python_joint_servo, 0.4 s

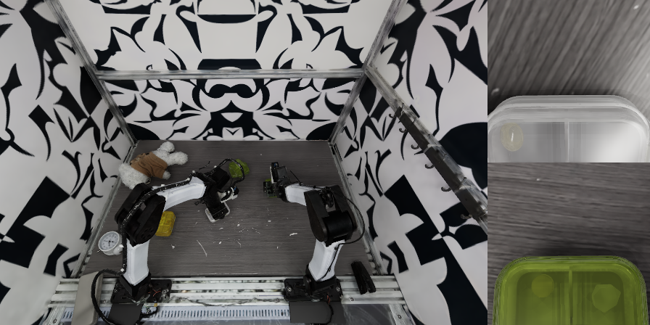R joints 16 106 55 -3 5 7, 425 -204 26, 58 6 -81, 12 -99 1, 71. L joints -36 115 79 -45 3 21, 308 56 22, 6 -12 -99, -85 -52 1, 70. Camera -117 -53 893, 62 -1 -78, -1 -100 0
right.servo_j([0.272, 1.858, 0.960, -0.054, 0.087, 0.119])
right.gripper.move(0.071)
left.servo_j([-0.629, 2.014, 1.381, -0.781, 0.053, 0.371])
left.gripper.move(0.070)

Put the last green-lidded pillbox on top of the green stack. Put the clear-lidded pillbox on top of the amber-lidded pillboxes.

right.gripper.move(0.067)
left.servo_j([-0.631, 2.007, 1.387, -0.768, 0.047, 0.370])
left.gripper.move(0.066)
